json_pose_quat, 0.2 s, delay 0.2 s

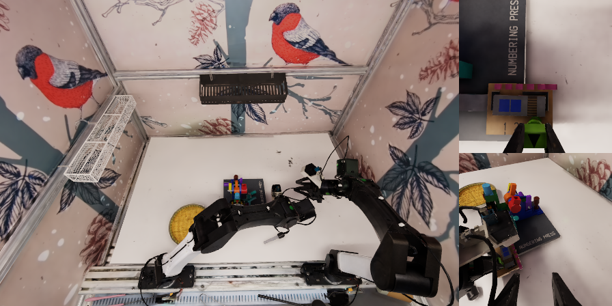R 282 -208 182, 37 77 -52, 90 -43 -1, 30. L 224 -121 64, 49 0 -87, 0 -100 0, 20. Camera -119 63 883, 64 0 -77, -2 -100 -1
{"right": {"position": [0.282, -0.208, 0.182], "rotation": [0.263, -0.739, -0.462, -0.414], "gripper": 0.030}, "left": {"position": [0.224, -0.121, 0.064], "rotation": [0.001, -0.967, -0.002, -0.256], "gripper": 0.020}}

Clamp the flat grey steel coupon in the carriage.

{"right": {"gripper": 0.029}, "left": {"position": [0.223, -0.122, 0.064], "rotation": [0.000, -0.968, -0.004, -0.251], "gripper": 0.000}}
